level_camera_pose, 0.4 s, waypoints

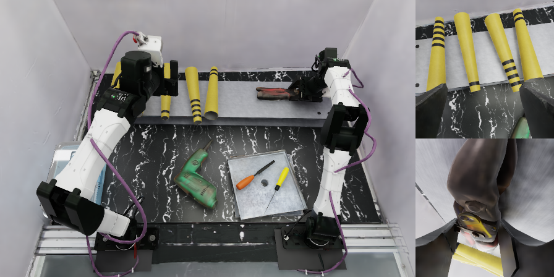R 343 853 723, -20 92 32, -1 33 -95, 45. L -150 611 577, 15 41 90, 99 0 -16, 88. Camera 940, -1 86 51, 100 1 0
R586713431480592532499533405045 L463653394515541590599500484088

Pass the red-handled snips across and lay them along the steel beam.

R585713431480592533499533406000 L463654394514542590599499485089
